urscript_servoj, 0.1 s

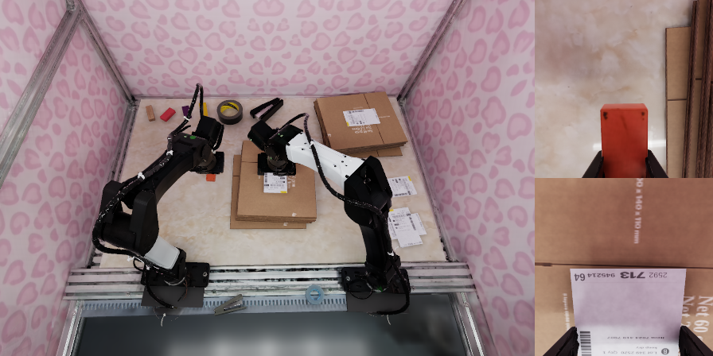R joints 47 121 104 -62 9 45, 329 9 95, 23 2 -97, 3 -100 -1, 74. L joints -18 88 63 -47 -6 -16, 325 219 110, 32 1 -95, 0 -100 -1, 29. Camera -158 34 941, 48 0 -88, 3 -100 1
servoj([0.8253, 2.1141, 1.8090, -1.0869, 0.1597, 0.7837]) # right
rq_move(55) # right
servoj([-0.3079, 1.5301, 1.1076, -0.8183, -0.0977, -0.2798]) # left
rq_move(177) # left

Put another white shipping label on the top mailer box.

servoj([0.8253, 2.1160, 1.8167, -1.0962, 0.1879, 0.7964]) # right
rq_move(87) # right
rq_move(222) # left
